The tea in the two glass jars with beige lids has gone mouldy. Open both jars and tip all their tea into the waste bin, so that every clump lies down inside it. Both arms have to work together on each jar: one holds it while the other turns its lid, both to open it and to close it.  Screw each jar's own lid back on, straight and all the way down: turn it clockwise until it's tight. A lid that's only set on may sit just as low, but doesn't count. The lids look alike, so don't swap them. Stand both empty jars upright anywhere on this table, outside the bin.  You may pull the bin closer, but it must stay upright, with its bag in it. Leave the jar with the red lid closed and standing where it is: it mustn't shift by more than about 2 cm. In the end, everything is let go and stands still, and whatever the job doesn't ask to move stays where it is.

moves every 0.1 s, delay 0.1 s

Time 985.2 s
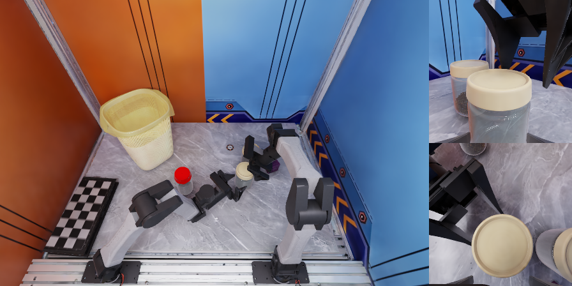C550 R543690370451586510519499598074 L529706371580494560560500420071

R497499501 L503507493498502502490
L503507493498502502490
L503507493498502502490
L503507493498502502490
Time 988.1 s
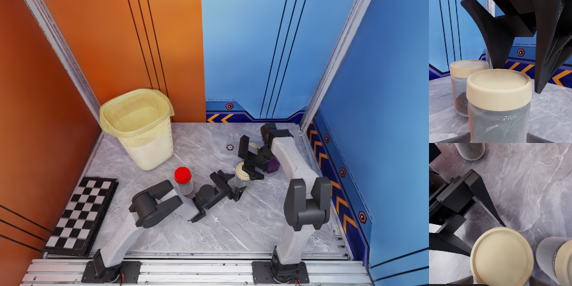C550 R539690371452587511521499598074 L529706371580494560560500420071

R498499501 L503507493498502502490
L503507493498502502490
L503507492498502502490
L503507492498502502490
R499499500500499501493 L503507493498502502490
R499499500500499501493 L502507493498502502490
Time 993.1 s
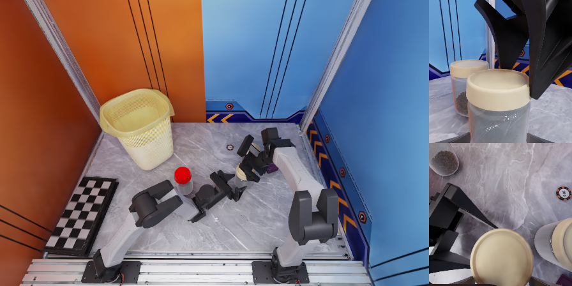C550 R538690369454584529551499586070 L529706371580494560560500420071

R499505496497519497490 L503507493499502502490
R499504496497514497490 L503507493499502502490
R500503497497509497490 L503507493499502502490
R500502498498505497490 L503507493499502502490
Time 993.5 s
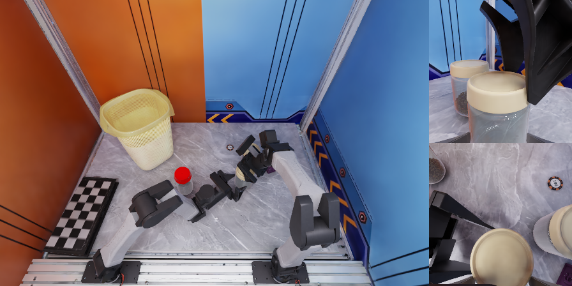C550 R537691369458585533562500578070 L529706371580494560560500420071

R500502498499503497490 L503507493499502502490
R501502498499502497490 L503507493499502502490
R501502498499502497490 L503507493499502502490
R501502499499502497490 L502507493499502502490
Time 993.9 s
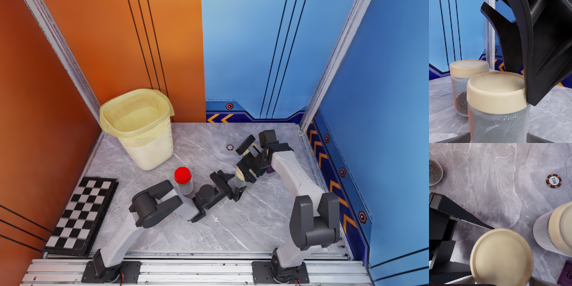C550 R537691368459585533564500577069 L529706371580494560560500420071

R501502499 L503507493499502502490
R501502499 L503507492499502502490
R501502499 L503507493499502502490
R501501499 L503507493499502502490
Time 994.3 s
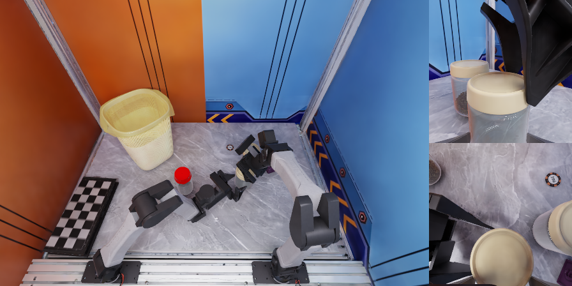C550 R537691368461586533565500576069 L529706371580494560560500420071

L503507493499502502490
L503507492499502502490
L503507493499502502490
R500503498500503500490 L503507493499502502490
R500504498501505500490 L503507492499502502490
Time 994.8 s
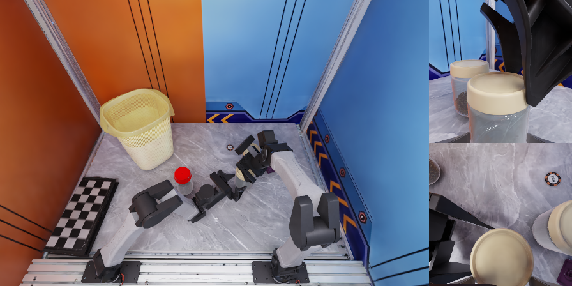C550 R537692368461586534566499576069 L529706371580494560560500420071

R499504498501509500490 L503507493499502502490
R498503497500513500490 L503507493499502502490
R498503497499516500490 L503507493499502502490
R498503497499517501490 L503507493499502502490
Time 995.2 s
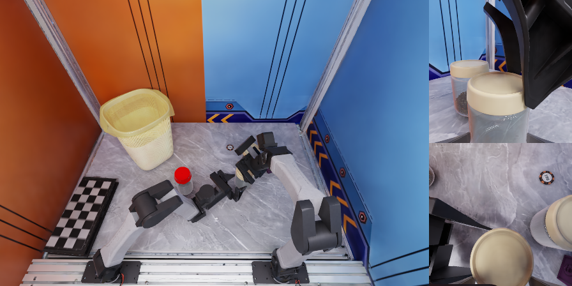C550 R537692368465585539572497569069 L529706371580494560560500420071

R497503497498518501490 L503507492499502502490
R497503497498518501490 L503507493499502502490
R497503497498518501490 L503507493498502502490
R497503497498518502490 L503507492499502502490
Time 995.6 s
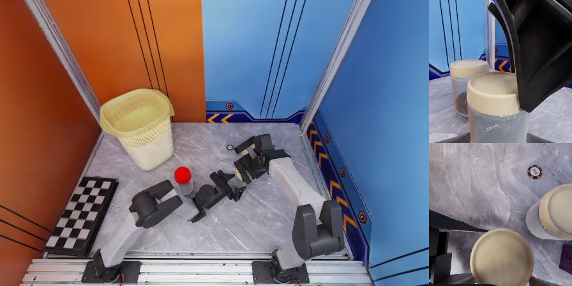C550 R536692367472585544582497557069 L529706371580494560560500420071

R497503497499518502490 L503507493499502502490
R497503497499519502490 L503507493499502502490
R496503497498519502490 L503507493499502502490
R496503497498519502490 L503507493499502502490
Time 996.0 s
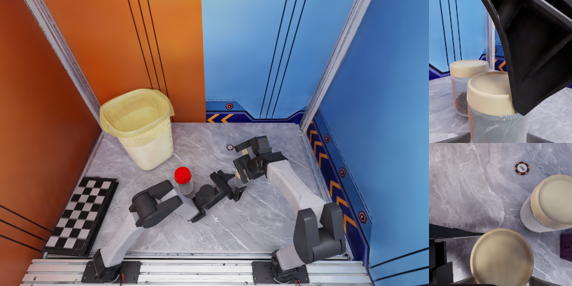C550 R535692367479585549591498542069 L529706371580494560560500420071

R496503498498519502490 L503507493498502502490
R496503498498518502490 L502507493498502502490
R495502498499522502490 L503507493499502502490
R494502498499525502490 L502507493499502502490
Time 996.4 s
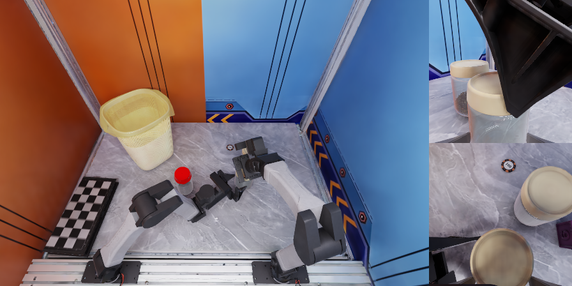C550 R534692366488585552597498526069 L529706371580494560560500420071

R494501498499528503490 L503507493499502502490
R493500498498529503490 L503507493498502502490
R493500499498530503490 L503507492498502502490
R493500499497530503490 L503507493498502502490
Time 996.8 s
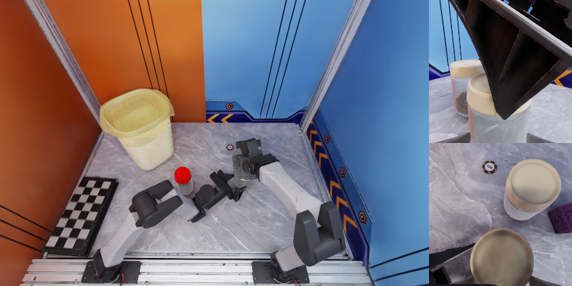C550 R532692366502584555600498501069 L529706371580494560560500420071

R495500499497523503490 L503507493498502502490
R497500499497515503490 L503508493498502502490
R498500499497509503490 L503507493498502502490
R498500499497506502490 L502507493498502502490
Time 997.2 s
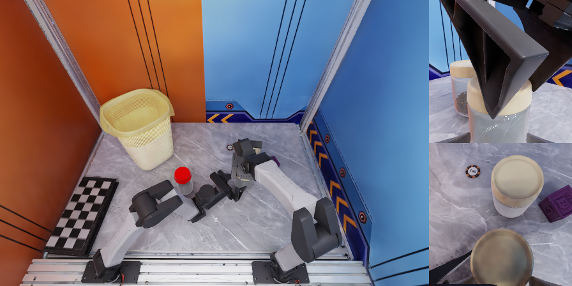C550 R531692366509583554599499485069 L529706371580494560560500420071

R499500499497504502490 L502507493498502502490
R499500499497503502490 L503507493498502502490
R499500498497502502490 L503507492498502502490
R499500499498501501490 L503507493498502502490
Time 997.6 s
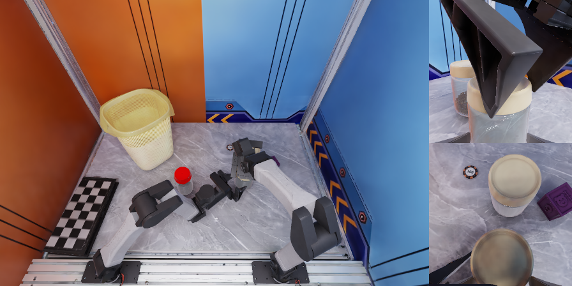C550 R531691366510584553598499482069 L529706371580494560560500420071

L503508493498502502490
L503507493498502502490
L503507493498502502490
L503507493498502502490
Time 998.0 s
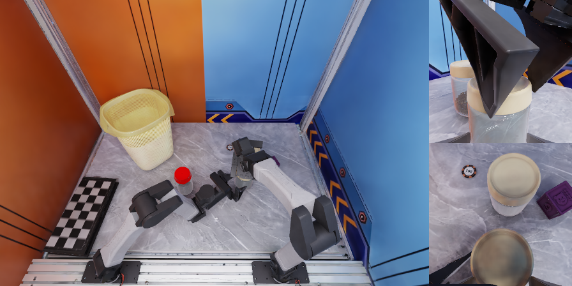C550 R531691366511585552598499481069 L529706371580494560560500420071

R500499499 L501507496
R501497499 L501507498498501502490
R501497499 L500507500
R501495499 L500507500
R500492499 L500507500
R500491499 L500507500
R500490500 L500507500
R500491500 L499507501
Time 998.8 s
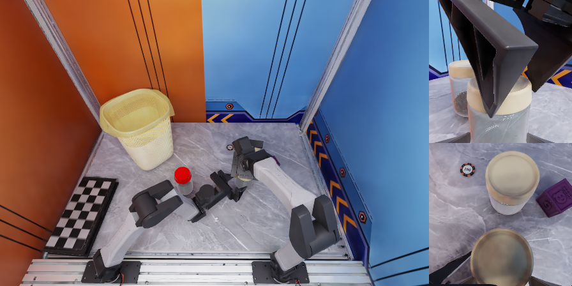C550 R532691366511586550598499480069 L530706371580494559559500419071

R500491501 L499507501
R500491502 L499507502
R500491501 L499507502
R500491502 L499507502
R499491502502498500490 L499507502
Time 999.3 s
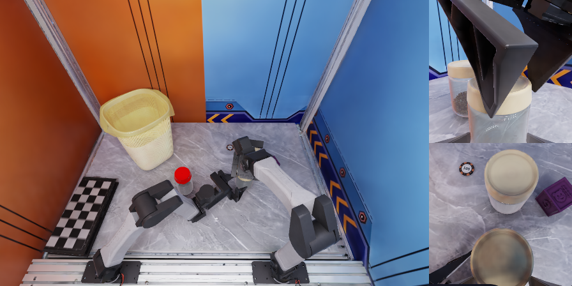C550 R532691365511586550598499480069 L530706370581494559559500419071

R499491502502498500490 L498507502
R499491503503498500490 L498507502498498502490
R499492504503498501490 L497508503498498502490
R499492505504499501490 L497507503498497502490
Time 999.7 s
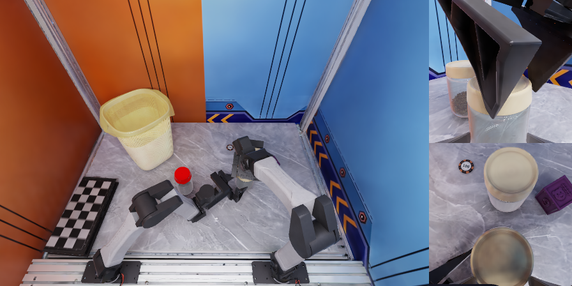C550 R532691365511587549598499480068 L530706370581494558558500419071

R499492505504499501490 L497507503498497502490
R499492505504499501490 L497508503498497502490
R499493505504499501490 L498508503498498502490
R500496502504499501514 L498508503498498502490
R501500499504500501506 L497507503498498502490
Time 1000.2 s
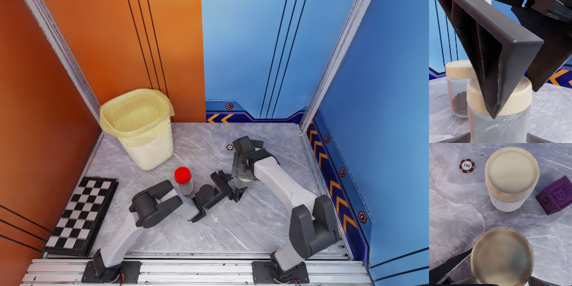C550 R532691365510587549598499482069 L530706370581494558558500419071

R501500499504501501505 L497508503498497502490
R503509500 L497507502499498502490
R506518494496502496500 L497507502499498502490
R509521488493503494500 L497507501499498502490
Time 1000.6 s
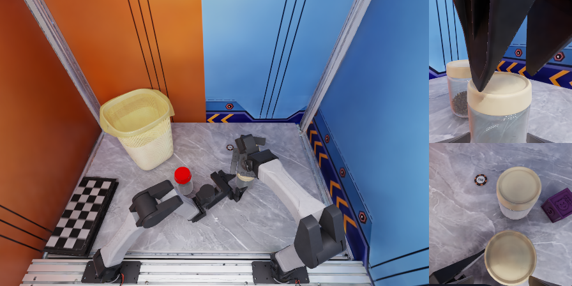C550 R529684366503582557599507485073 L530706370581494558558499419071

R511516481492502493500 L497507502499498502490
R513511475492501493500 L497507501499498502490
R518509470492495492500 L497507501499498502490
R524511467491489491500 L497507501
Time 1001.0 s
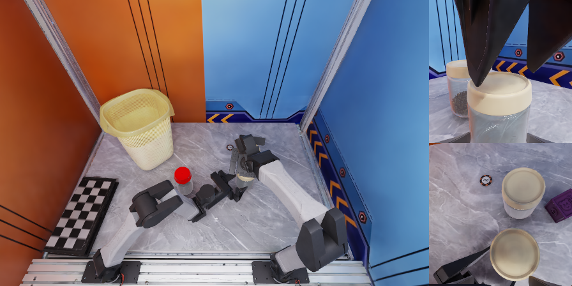C550 R528680364499581559599510488073 L530706370581494558558499419071

R528516466490483489500 L497507501
R531524464488480488500 L497507501
R534532468487478486500 L497507501
R533535472486477486500 L497507501
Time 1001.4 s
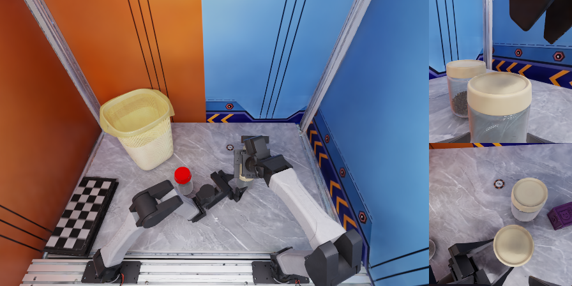C550 R531674359488577562599508510073 L530706370581494558558499419071

R531537479486475487500 L497507501
R531538484487475488500 L497507501
R530539486487474488500 L497507501
R528538487487474489500 L497507501
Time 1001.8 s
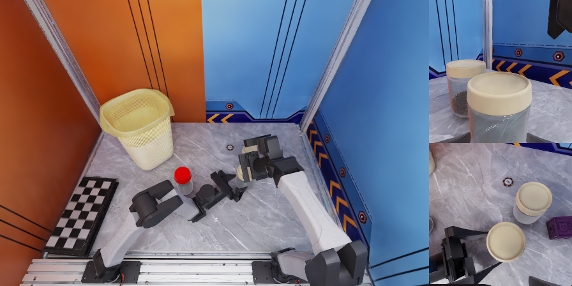C550 R537673359477577559594501534073 L530706370581494558558499419071

R525538488486473489500 L497507501
R524538491485473490500 L497507501
R522537494485474491500 L497507501
R520536495486475492500 L497507501
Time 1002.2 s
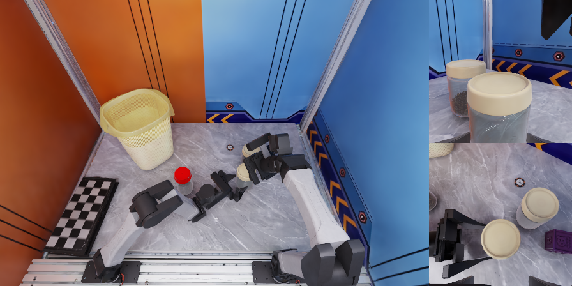C550 R542674360467579552581496558073 L530706370581494558558499419071

R514537494486482493500 L497507501
R508539493486488493500 L497507501
R505540492485494494500 L497507501
R505540492485498494500 L497507501
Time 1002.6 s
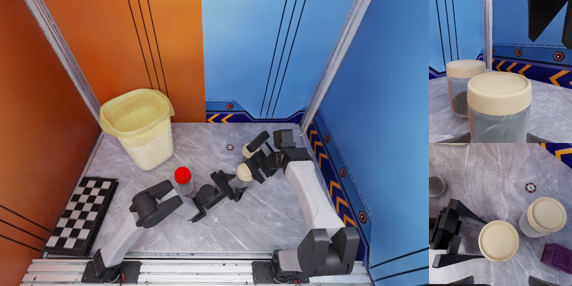C550 R543676363460579546569493572073 L530706370581494558558499419071

R507537491486500495500 L497507501
R506536492486501495500 L497507501
R505536493487502495500 L497507501
R504538495487503495500 L497507501
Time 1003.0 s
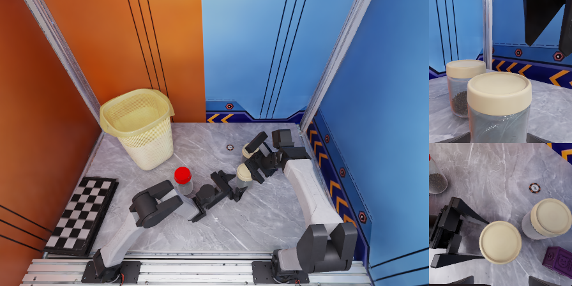C550 R542677363459580544568494573073 L530706370581494558558499419071

R505537495487503494500 L497507501
R507536496487504494500 L497507501
R509535495488505494500 L497507501
R510533495488505494500 L497507501
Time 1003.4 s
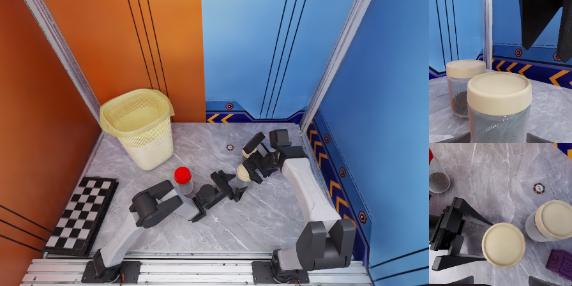C550 R541679363459581542567495575073 L530706370581494558558499419071

R511532495489505494500 L497507501
R511532495489505494500 L497507501
R511529494490505494500 L497507501
R510523494492505495500 L497507501
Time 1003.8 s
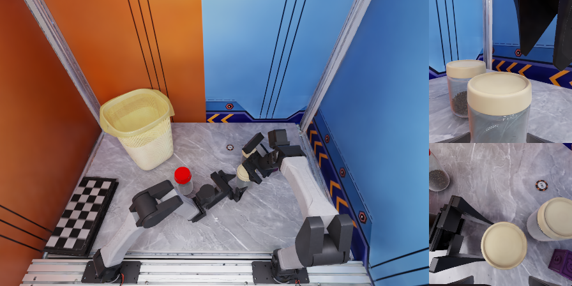C550 R541683363460583539567498574073 L530706370581494558558499419071

R508515494494504496500 L497507501
R505507497497502498500 L497507501
R503503498 L497507501
R502502498 L497507501
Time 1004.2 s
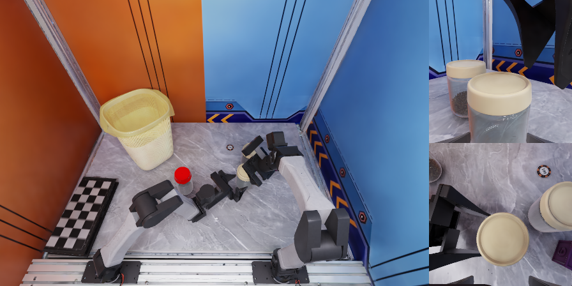C550 R543686362463586536569499572073 L530706370581494558558499419071

R500502498 L497507501
R500501498 L497507501
L497507501
L497507501
L497507501
R499502500 L497507501
R499503501 L497507501
R497507503 L497507501
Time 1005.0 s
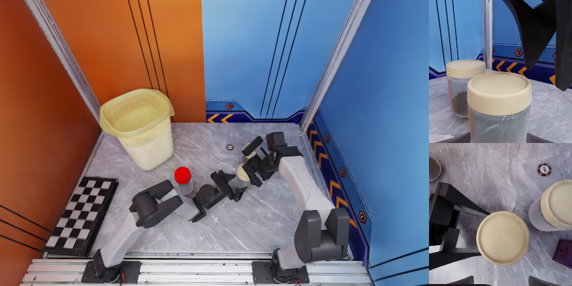C550 R543687362464586536569499572073 L530706370581494558558499419071

R496508505 L497507501
R496506506 L497507501
R496504509 L497507501
R495503511503500500500 L497507501
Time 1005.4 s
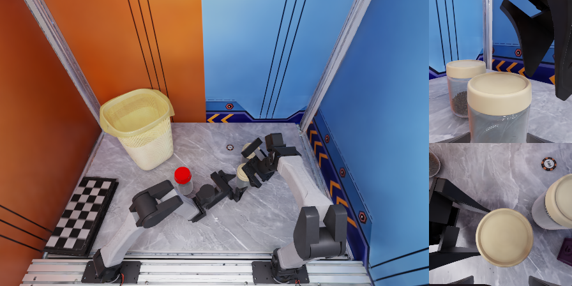C550 R543690362464587533569501572073 L530706370581494558558499419071

R495504512503500500500 L497507501
R495504511503501500500 L497507501
R495504510503501500500 L497507501
R496501509503501500500 L497507501
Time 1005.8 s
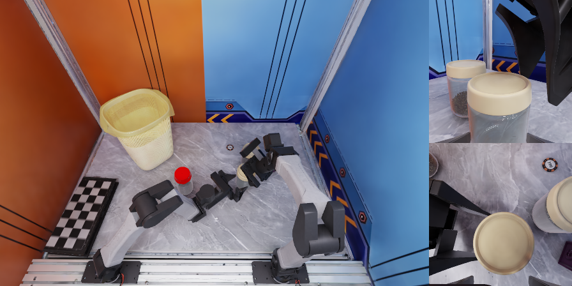C550 R542691363464587533569501572073 L530706370581494558558499419071

R496500508503500501500 L497507501
R497499507503500501500 L497507501
R498498507503500501500 L497507501
R498498506503501500500 L497507501
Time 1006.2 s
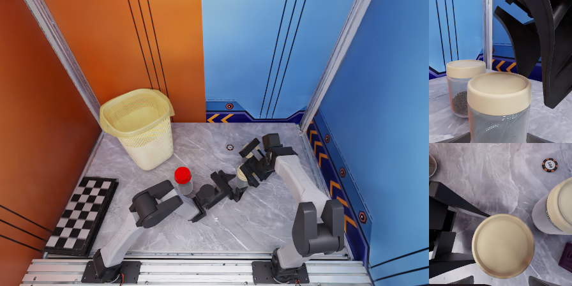C550 R541692364464587533569501572073 L530706370581494558558499419071

R498498506503501500500 L497507501
R498498505 L497507501
R499499504 L497507501
R499499502 L497507501
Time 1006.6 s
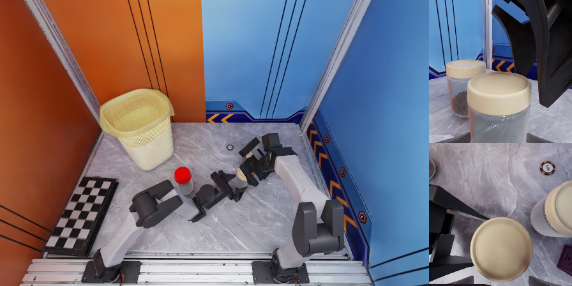C550 R541691365464586536570500572073 L530706370581494558558499419071

L497507501
L497507501
L497507501
L497507501
L497507501
R499500500 L499507501499499502490
R498500501 L500508500499500502490
R496500503 L500508500
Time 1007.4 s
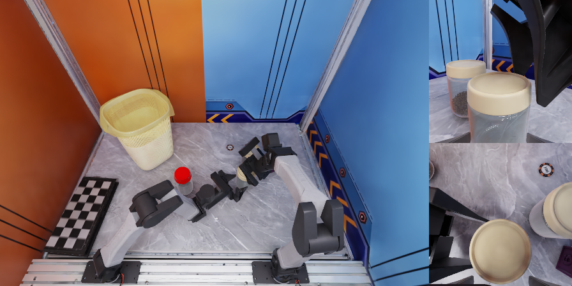C550 R540691365464586536570499572073 L530706370581494558558499419071

R495500505 L499508501
R494499507 L498508500
R493498509 L498508500
R494496510 L498508500
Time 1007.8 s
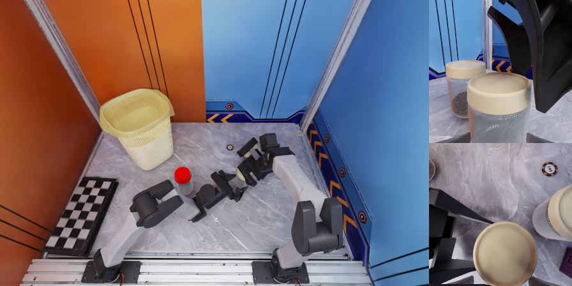C550 R539693365465587534570500572073 L531706371581494558558500419071

R493494511 L498508500
R494493510502499502500 L498508500
R494493508502499502500 L498508500
R494493507502499502500 L498508500
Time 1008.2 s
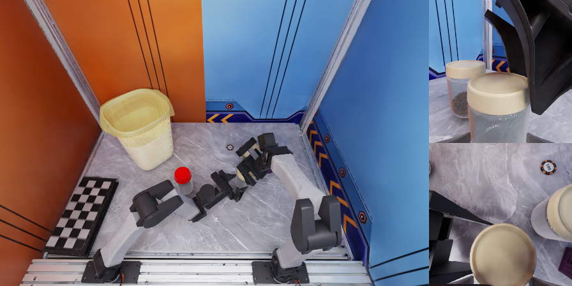C550 R539693366466587535570499571073 L531706371581494558558500419071

R494493507502499502500 L498508500
R494493507502499502500 L498508500
R495493506502498502500 L498508500
R495495504502498502500 L498508500
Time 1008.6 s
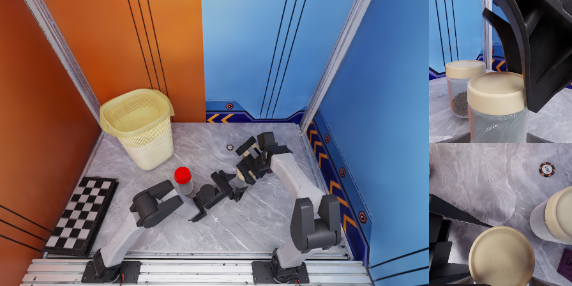C550 R539692368466587536570498571073 L531706371581494558558500419071

R496497501 L498508500
R497497501 L498508500
R497497501 L498508500
R497497501 L498508500
R497497501 L498508500
R497498501 L498508500
R497498501 L498508500
R497498501 L498508500
R497498501 L498508500
R497498501 L498508500
R498498501 L498508500
R498498501 L498508500
R498498501 L498508500
R498499501 L498508500
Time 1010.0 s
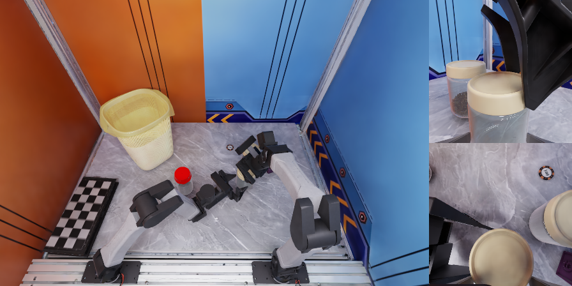C550 R538692368465587536570499571073 L530706371581494559559499419071

L498508500
R499499500500500501494 L498508500
R499499500500500501494 L498508500
R499500500500500501493 L498508500
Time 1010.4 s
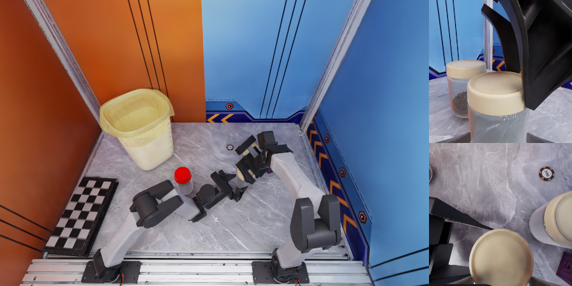C550 R538692368465586536570499572072 L530706371581494559559499419071

R499500500500500501504 L498508500
L498508500
L498508500
L498508499
R499500500500500500490 L498508499
L498508499
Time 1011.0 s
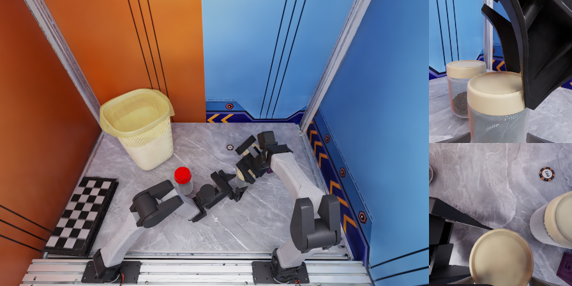C550 R538692368464586536570499572072 L530706371581494559559499419071

R500500500500500500504 L498508500
L498508499499500503490
L498508499499500503490
R500500500500501500490 L498508499499500503490
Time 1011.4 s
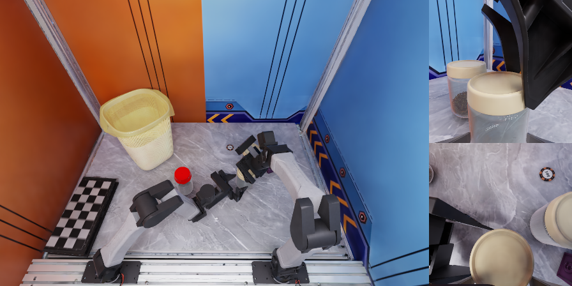C550 R538692368464586536570499572071 L530706371581494559559499419071

L498508499499500503490
L498508500499500503490
L498508499499500503490
L498508500499500503490
L498508499499500503490
L499508499499500503490
L498508499499500503490
L498508500499500503490
L498508499499500503490
L499508499499500503490
L498508499499500503490
L498508499499500503490
L498508499499500503490
L498508499499500503490
L498508499499500503490
L499508499499500503490
L498508500499500503490
R500501499500503500490 L498508499499500503490
R500502498500506500490 L498508499499500503490
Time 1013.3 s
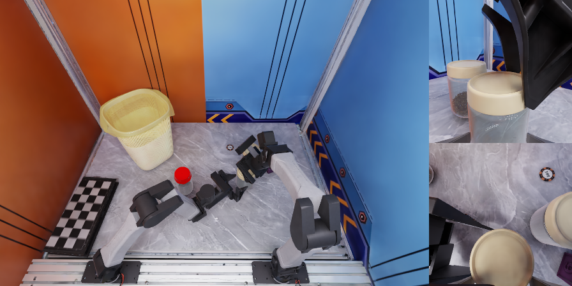C550 R538692368464586536570499572071 L530706371581494559559498419071

R498502497500514500490 L498508499499500503490
R498501496500520500490 L499508499499500503490
R497501495500524499490 L499508499499500503490
R497501494500527499490 L499508498499500503490
